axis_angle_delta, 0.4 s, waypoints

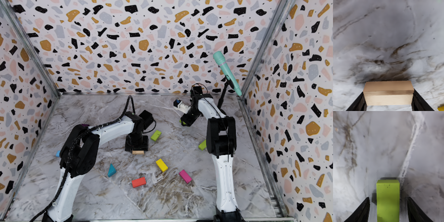R 531 -206 19, 21 27 -94, 80 -60 1, 54. L 346 46 20, 0 0 -100, 0 -100 0, 58. Camera -129 -63 897, 64 -3 -77, -2 -100 3

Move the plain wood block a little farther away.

right position: 0.0 0.0 0.0; rotation: 0.10 -1.00 0.00 0.1; gripper: 2.2
left position: 0.0 0.0 0.0; rotation: 0.21 0.30 0.93 0.1; gripper: 7.0
